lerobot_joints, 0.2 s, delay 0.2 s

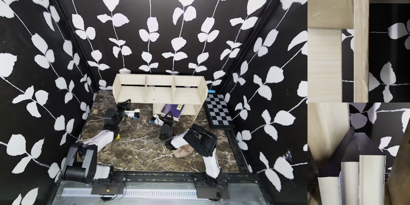R joints 52 119 48 71 67 -91, 387 -73 140, 96 -28 -1, 1 1 100, 35. L joints -7 80 34 44 16 90, 413 208 244, 92 -39 -2, -2 0 -100, 11. Camera -113 52 893, 63 -1 -78, 1 -100 2
{"right_j1.pos": 51.9, "right_j2.pos": 119.4, "right_j3.pos": 48.5, "right_j4.pos": 71.5, "right_j5.pos": 67.0, "right_j6.pos": -91.0, "right_grip.pos": 37, "left_j1.pos": -7.5, "left_j2.pos": 79.5, "left_j3.pos": 34.2, "left_j4.pos": 44.2, "left_j5.pos": 16.0, "left_j6.pos": 90.4, "left_grip.pos": 12}

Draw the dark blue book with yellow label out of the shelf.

{"right_j1.pos": 44.9, "right_j2.pos": 111.1, "right_j3.pos": 34.1, "right_j4.pos": 76.9, "right_j5.pos": 39.0, "right_j6.pos": -90.7, "right_grip.pos": 0, "left_j1.pos": -7.6, "left_j2.pos": 79.3, "left_j3.pos": 35.0, "left_j4.pos": 42.7, "left_j5.pos": 16.0, "left_j6.pos": 90.2, "left_grip.pos": 0}
